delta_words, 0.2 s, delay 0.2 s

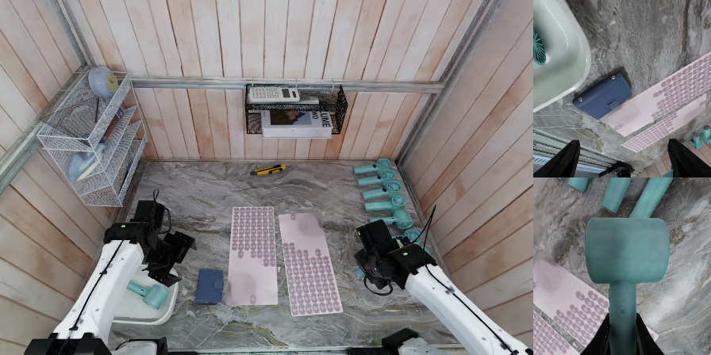R 313 771 324, 13 92 38, 55 25 -80, 22. L -207 751 319, 33 93 17, 41 -30 86, 81. Camera 896, 2 76 64, 100 -3 0

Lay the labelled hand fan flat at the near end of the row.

R right 59 down 18 near 4 tipaway 2 cw 15 tipright 6 close 22 L left 64 down 19 near 42 tipnear 5 ccw 2 tipleft 14 close 1
